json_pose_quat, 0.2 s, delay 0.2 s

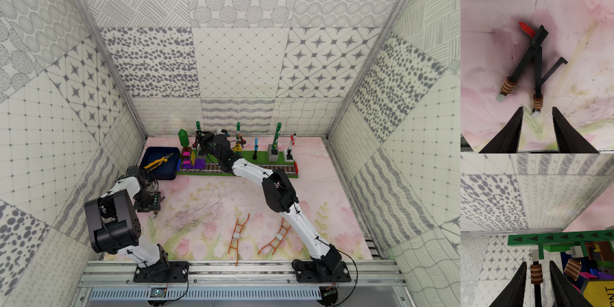R 549 197 206, 75 66 -2, -1 -2 -100, 36. L 242 393 37, 4 -3 -100, 8 -100 3, 44. Camera -135 44 878, 64 0 -76, 0 -100 0
{"right": {"position": [0.549, 0.197, 0.206], "rotation": [0.637, -0.653, 0.292, -0.287], "gripper": 0.036}, "left": {"position": [0.242, 0.393, 0.037], "rotation": [0.017, 0.999, 0.042, 0.020], "gripper": 0.044}}

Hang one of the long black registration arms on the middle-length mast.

{"right": {"position": [0.542, 0.186, 0.210], "rotation": [0.641, -0.649, 0.288, -0.291]}, "left": {"position": [0.243, 0.393, 0.019], "rotation": [0.019, 0.999, 0.037, 0.021], "gripper": 0.045}}
